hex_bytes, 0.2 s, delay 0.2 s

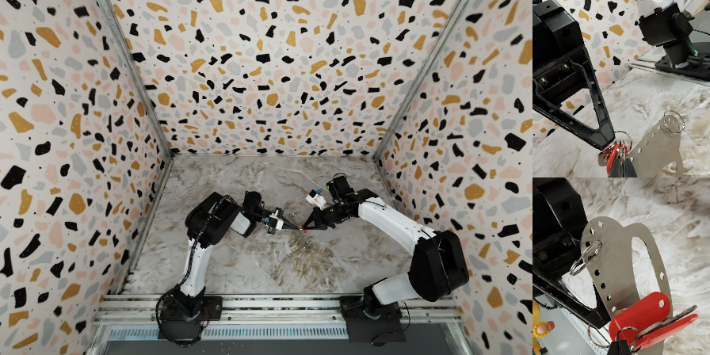R 165 731 384, -69 73 -4, 71 68 19, 2. L 125 746 386, 93 0 -38, -32 54 -78, 2. Camera 874, 2 76 64, 100 -3 0

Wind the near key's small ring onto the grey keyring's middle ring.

7FF8008017FC8067F1FFF8067FA7FA8097F9806FFF
